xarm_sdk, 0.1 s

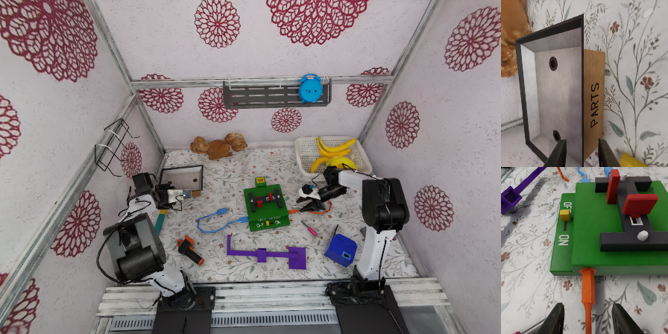R 329 -155 71, -11 81 -58, 99 13 -2, 41. L 388 401 108, 64 -20 -74, -77 -7 -64, 29. Camera -121 67 881, 64 -1 -77, -3 -100 -2
right.set_servo_cartesian([329.2, -155.2, 70.9, -178.4, -54.5, 96.1])
right.set_gripper_position(381)
left.set_servo_cartesian([387.7, 400.7, 108.0, -139.3, -11.3, -94.3])
left.set_gripper_position(267)

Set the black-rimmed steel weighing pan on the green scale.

right.set_gripper_position(389)
left.set_servo_cartesian([401.4, 398.2, 92.0, -139.3, -11.5, -94.3])
left.set_gripper_position(256)
